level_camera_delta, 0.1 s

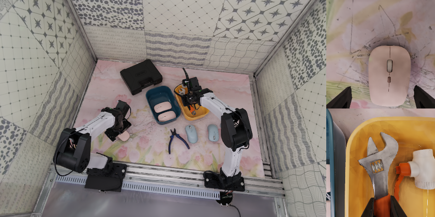R 164 909 539, -13 89 43, 95 -2 32, 24. L -227 942 341, -11 99 5, 68 4 73, 85. Camera 983, 2 88 47, 100 -2 0

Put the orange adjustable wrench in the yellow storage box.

R500538500497497499476 L505519506504501498501
